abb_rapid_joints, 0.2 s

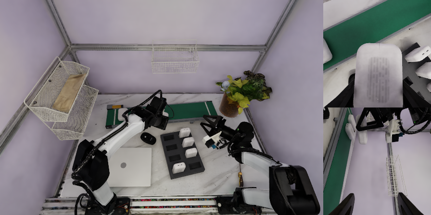R joints 1 75 26 51 -53 -90, 332 -158 234, 58 81 0, -1 1 100, 63. L joints -36 97 84 -44 -7 -11, 366 64 188, 51 -22 -83, -40 -92 0, 60. Camera -119 70 887, 64 -2 -77, -2 -100 1
T_ROB_R: MoveAbsJ [0.8,74.9,25.8,50.7,-53.2,-89.7], vmax, fine, tool0;
T_ROB_R: g_MoveTo 63.4;
T_ROB_L: MoveAbsJ [-36.2,96.8,84.1,-44.3,-6.9,-10.5], vmax, fine, tool0;
T_ROB_L: g_MoveTo 60.0;

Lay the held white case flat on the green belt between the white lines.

T_ROB_R: MoveAbsJ [-5.4,76.1,26.6,49.7,-56.9,-89.0], vmax, fine, tool0;
T_ROB_R: g_MoveTo 59.7;
T_ROB_L: MoveAbsJ [-30.3,107.9,94.5,-44.2,-14.9,-19.9], vmax, fine, tool0;
T_ROB_L: g_MoveTo 44.8;
